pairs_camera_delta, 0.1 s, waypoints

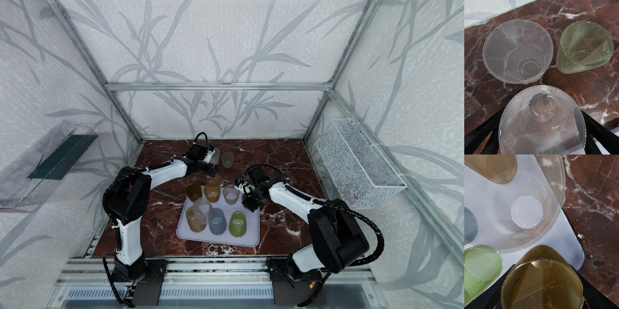R 84 223 776, -28 45 85, 58 -63 52, 71. L -129 70 890, 26 11 96, 90 34 -28, 95. Camera 799, 0 -64 -77

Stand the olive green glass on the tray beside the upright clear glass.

R: position x=+0 y=+0 z=+0 grip=-13 | L: position x=+0 y=-2 z=-1 rotation rx=+0.3 ry=+0.5 rz=+0.4 grip=+1
